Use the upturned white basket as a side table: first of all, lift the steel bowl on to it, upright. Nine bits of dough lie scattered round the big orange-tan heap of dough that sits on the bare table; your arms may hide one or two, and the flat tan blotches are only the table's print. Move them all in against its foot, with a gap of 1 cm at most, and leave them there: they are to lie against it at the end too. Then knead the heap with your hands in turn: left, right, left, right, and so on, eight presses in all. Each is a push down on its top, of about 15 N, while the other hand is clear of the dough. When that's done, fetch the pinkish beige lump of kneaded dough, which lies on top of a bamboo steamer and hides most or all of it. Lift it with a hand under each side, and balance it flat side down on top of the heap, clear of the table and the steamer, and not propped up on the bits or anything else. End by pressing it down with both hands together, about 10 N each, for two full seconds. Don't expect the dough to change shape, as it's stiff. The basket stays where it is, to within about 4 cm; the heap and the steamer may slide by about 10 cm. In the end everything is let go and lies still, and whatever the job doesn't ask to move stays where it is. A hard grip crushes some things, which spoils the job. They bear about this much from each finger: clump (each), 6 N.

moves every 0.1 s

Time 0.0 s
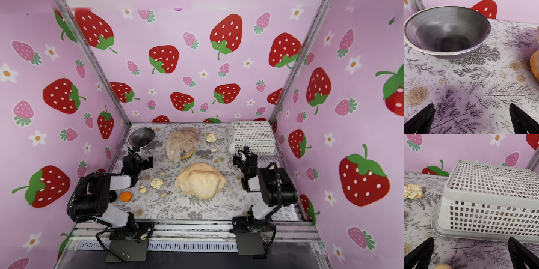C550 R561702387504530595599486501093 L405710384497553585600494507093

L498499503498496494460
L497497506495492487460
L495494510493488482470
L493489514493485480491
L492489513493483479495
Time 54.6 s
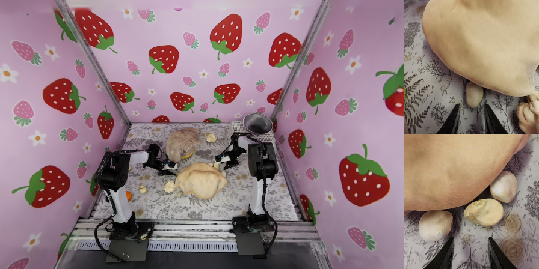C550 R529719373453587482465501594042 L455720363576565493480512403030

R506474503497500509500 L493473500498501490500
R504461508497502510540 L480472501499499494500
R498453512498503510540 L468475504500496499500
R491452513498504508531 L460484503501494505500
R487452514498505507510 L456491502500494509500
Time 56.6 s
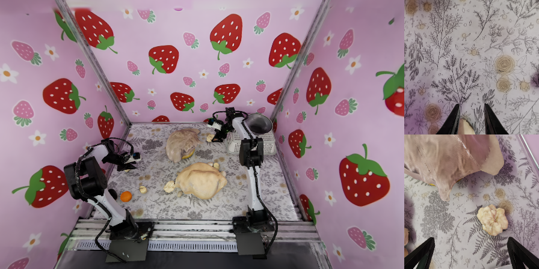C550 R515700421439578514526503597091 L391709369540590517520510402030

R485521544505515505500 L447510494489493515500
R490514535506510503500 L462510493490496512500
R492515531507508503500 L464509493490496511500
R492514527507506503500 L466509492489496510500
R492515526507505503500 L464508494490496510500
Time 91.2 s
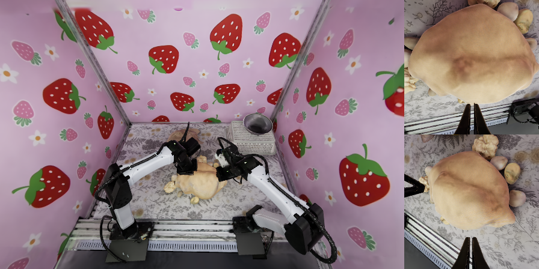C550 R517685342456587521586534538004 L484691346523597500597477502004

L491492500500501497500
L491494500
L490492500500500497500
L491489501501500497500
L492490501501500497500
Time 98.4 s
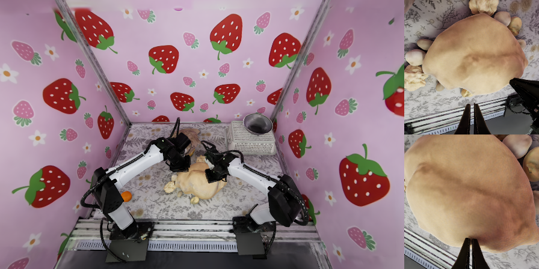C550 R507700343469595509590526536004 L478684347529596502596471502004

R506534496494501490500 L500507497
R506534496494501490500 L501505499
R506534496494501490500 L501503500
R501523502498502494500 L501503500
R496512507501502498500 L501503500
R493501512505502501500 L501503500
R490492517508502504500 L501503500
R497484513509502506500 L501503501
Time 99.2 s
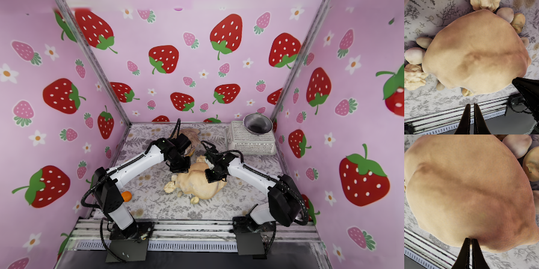C550 R507700343469595509590526535004 L478686346528596500596472501004

R504475510510502509500 L500502501
R511470506510502510500
R516472501508501508500
R515480496504500505500
R510492495
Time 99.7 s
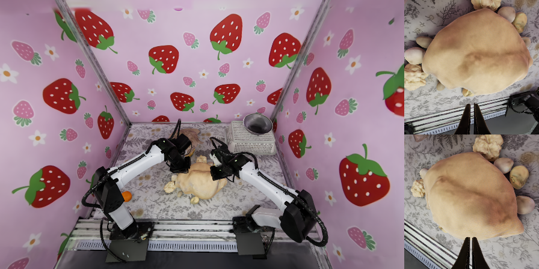C550 R511689344459589520588532536004 L478686346528596500596472502004

R509496494499499501500
R509496494
R509494495500499501500
R508492496501499502500
R507493496
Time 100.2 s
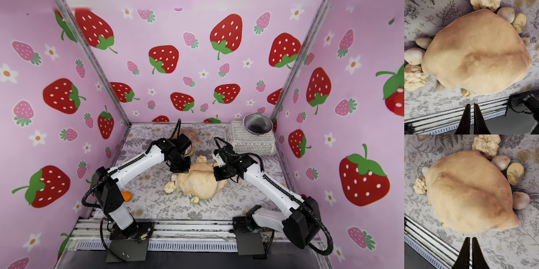C550 R515687343458588520587533537004 L478686347528596500596472501004

R507494496
R506495496501499501500
R505496497
R504497498
R502499499
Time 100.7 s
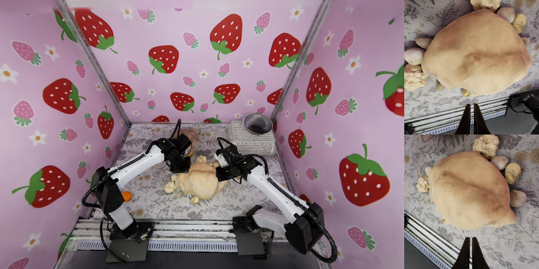C550 R516685341456587521586534538004 L478686347528596500596472501004

hold
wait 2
L509507500500500502500
L519515500500500505500
L527522501500500507500
L530523504501499507500
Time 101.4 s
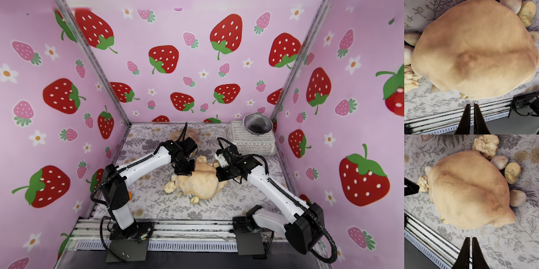C550 R517685341456587521586534538004 L483692344523597496597477499004

L530519508503497506500
L529516510504496506500
L520514508504496506500
L510514505502497506500
L501513503501497506500
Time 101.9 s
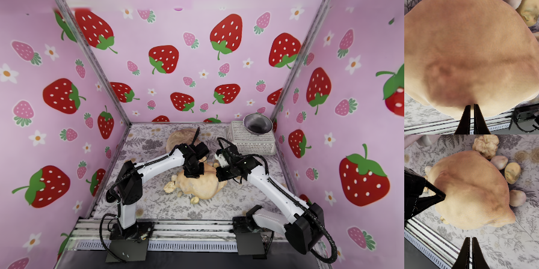C550 R517685341456587521586534538004 L492699345517598496599483499004

L499516502500497506500
L496524499498498509500
L493533496496498511500
L490542493494499513500
L487551490492499515500
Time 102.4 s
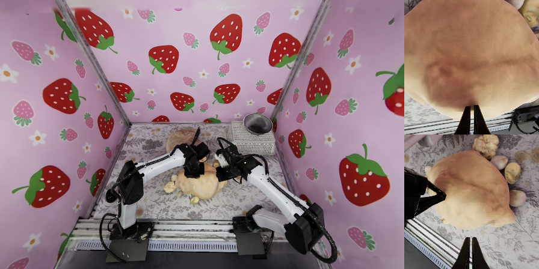C550 R517685341456587521586534538004 L492700345516599496599484500004

L487550490492499515500
L487549490492499515500
L487549490493499514500
L487549490493499514500
L491536494495499511500
L495524498498499507500
L498512502500498504500
L501500506503498500500
R491509505498500498500 L493490506503498498500
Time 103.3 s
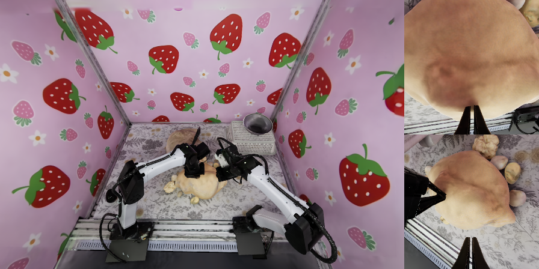C550 R517685341456588521586534538004 L492700345515599496599485500004

R482518509497500496500 L485481507504498495500
R474524514497501494500 L476473505504499493500
R470522519500502494500 L468465505503498492500
R472518521502504495500 L466461505503499491500
R474514524503504496500 L468460501502500491500
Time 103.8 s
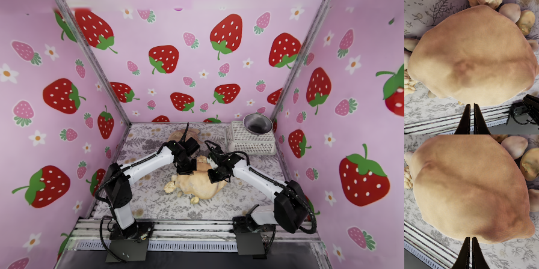C550 R509698342466594510588528537004 L483692347524597500597476503004

R482508520504504497500 L478472497501502494500
R489506514503504497500 L487484495500502497500
R493512510502503497500 L494493494
R496519506500502495500 L496496494
R500528501497501493500 L496494496
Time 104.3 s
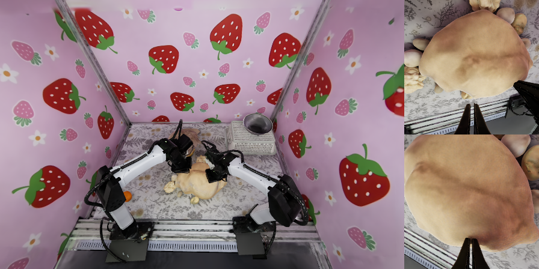C550 R508700343470595508590526535004 L479687347528596500596472501004

R504537495494501490500 L496494496
R504534495495501491500 L497494497
R504533495495501491500 L498494498
R504533496495501491500 L498496499
R504533495495501491500
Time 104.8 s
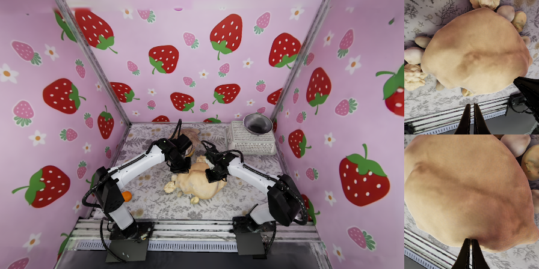C550 R508700343470595508590525535004 L478686346528596500596472501004

R499522501499501495500
R494511508502501499500
R491501512506501502500
R487490517509501505500
R495483513509501507500
R502474510511501510500
R509469507512501511500
R513468502510501510500
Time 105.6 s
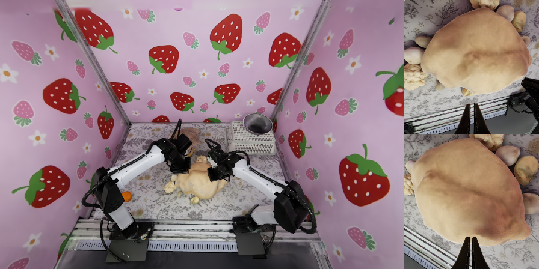C550 R510694344464592516589529535004 L478686346528596500596472501004

R513474497507500507500
R508486495503499503500
R508491493501498502500
R508492493
R509490493501499502500
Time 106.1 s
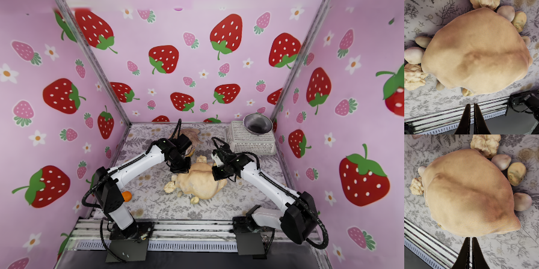C550 R513689344460590519588532536004 L478686346528596500596472501004

R508489493502499503500
R507490494502499503500
R507491494
R506491495
R505492495502499502500
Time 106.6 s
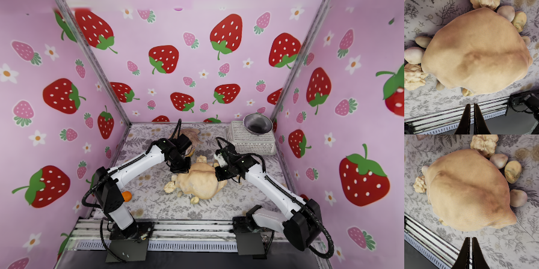C550 R516687342458588520587534536004 L478686346528596500596472501004

R503493497
R501494498
R500496498
R500497499
R500497499
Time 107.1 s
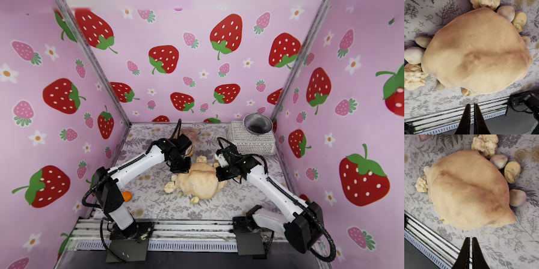C550 R517686342456588520586534537004 L478686346528596500596472501004

R500497499
R500498499
hold
hold
hold
hold
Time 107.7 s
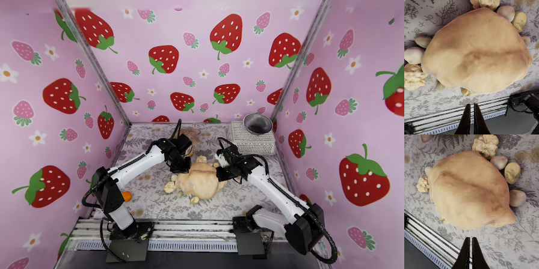C550 R517685341456587521586534537004 L478686346528596500596472501004

R498503514499503503540 L491503508500496493540
R495506528499506506540 L482506516501493487540
R492508541499509509540 L475506522502490481540
R488508547500509511532 L478502527504490477540
R486505549501509513523 L484499528507491475540
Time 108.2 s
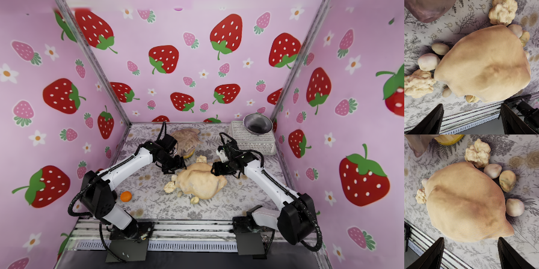C550 R516689351453586521587541528071 L467691352541591504590459515078

R485502551501510514507 L487499528508492474521
R484499552502510514500 L487499528509493474506
R483497555502510515500 L487497530510493473500
R483492557503511516500 L486496531511493474500
R483491559503511516500 L486494531513493474500
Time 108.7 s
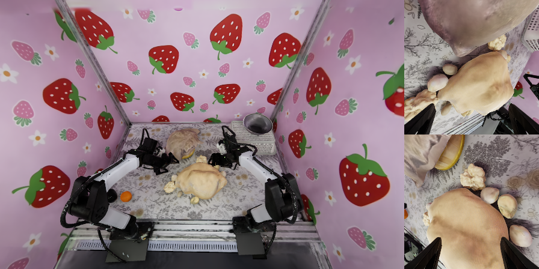C550 R513695366446580524584552515074 L455696361562576517571436527091

R484492558503511516500 L486493531514493474500
R484493558503510516500 L485491532515493474500
R485494557502510516500 L484490533516492475500
R485493557502510516500 L483490533517492475500
R485492557502510516500 L482493533517493475500
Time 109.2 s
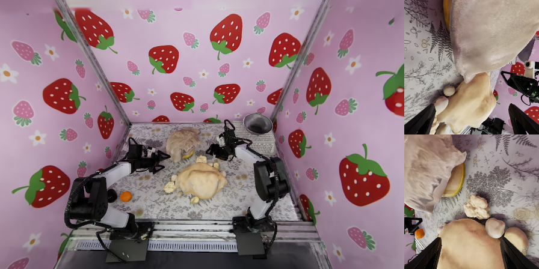C550 R510699384438573529576564502074 L444698370575554538547416527091

R485493557502509516500 L481496533516493476500
R486493557501509516500 L480495533518493477500
R487494557501509516500 L479492532519492478500
R487494556500509516500 L478489532521492479500
R487494555500509516500 L477487532522492479500
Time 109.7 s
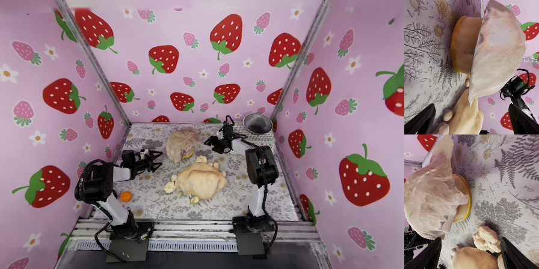C550 R506702402431564534565575491074 L433704381578529556519404523091

R488495555500508516500 L489485532521494484500
R488495554500508516500 L501483530520497488500
R489496554499508517500 L506480521517499493500
R489495551499507516500 L506478515514500496500
R491493540500505513500 L503480510511500498500
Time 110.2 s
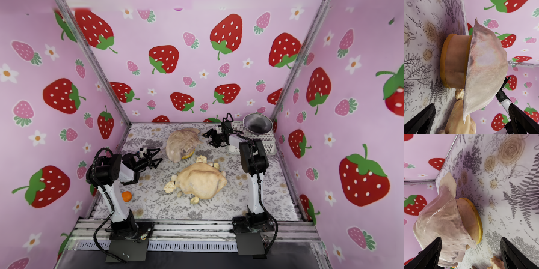C550 R502705418425554537551584481074 L431703387577512563506401511091

R490492533502504512500 L502487509508500499500
R489492529503503512500 L502492508506500500500
R488493529504503511500 L502494507505500500500
R490494525504503509500 L502497506503500500500
R489493520505502509500 L501500503
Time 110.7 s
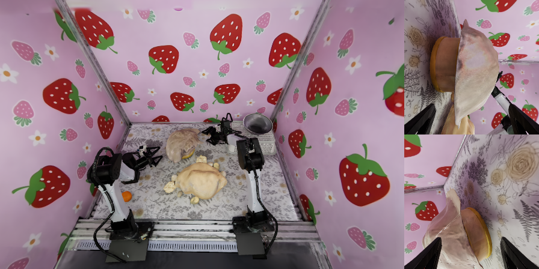C550 R500706425422547540542588478074 L432700389577508563505400506091

R488491518506501508500 L500501502
R487490517507500508500
R487492516507500508500
R486492515507500508500
R485492514507500507500
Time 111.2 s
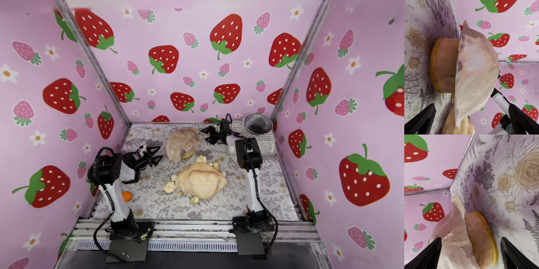C550 R497706428419541542535591479074 L432700390577507564505400505091

R487491512507500506500
R490491511506500505500
R493491510506500504500
R494494509505500503500
R494495508504500502500
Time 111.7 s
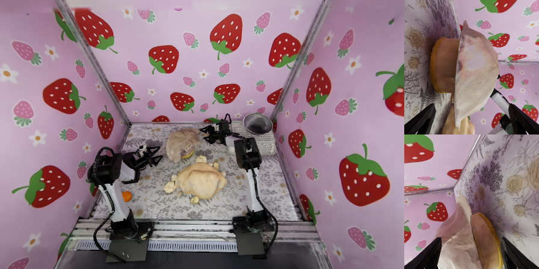C550 R496705429418537543533593482074 L432700390577507564505400505091

R495497508503499502500
R495497507503499502500
R497495505503500501500
R498495502
R499496501
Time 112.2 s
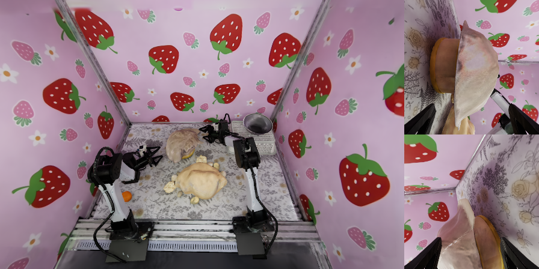C550 R494705431417535544531594484074 L432700390577507564505400505091

R500497501
R501498501
R501498501
R501498501
R501498501
R501498501
R501498501
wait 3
R494498503502499503500 L502503502499500500500
R487496506504499507500 L504506505497500500500
R481496507506497510500 L508506508497500500500
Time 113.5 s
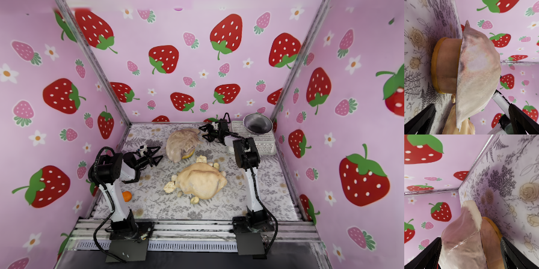C550 R493702433416531545528595487074 L433701390577508563505400507091

R478502505505495511500 L510504510
R477507503504494511500 L511503511
R478506502504494511500 L512502512
R479502503504495511500 L512502512
R479500503505495511500 L512501512
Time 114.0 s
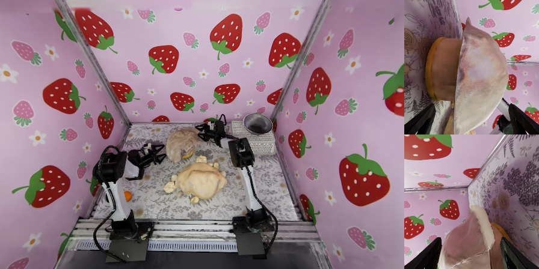C550 R485703436412518544517598493074 L438702395578509562506400507091

R481501502504496510500 L511501511
R482504502504496510500 L510500510
R486507501502497508500 L509494509500499499500
R486509499502497506500 L507487508502499499500
R489510495500497504495 L503489505502499499495
